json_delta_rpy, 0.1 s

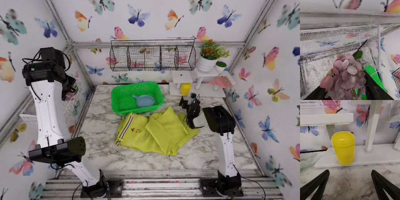R 571 -246 52, 99 -11 -9, -11 -99 -5, 95. L 356 465 377, 41 49 -77, 91 -29 30, 61. Camera -51 60 798, 63 0 -77, -1 -100 0

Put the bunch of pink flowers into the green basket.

{"right": {"position": {"x": -3.7, "y": -5.3, "z": 8.1}, "rotation": {"roll": 2.9, "pitch": -0.5, "yaw": -2.6}, "grip": 1.00}, "left": {"position": {"x": -0.6, "y": -4.0, "z": 9.0}, "rotation": {"roll": 1.6, "pitch": -1.4, "yaw": 0.0}, "grip": 0.60}}
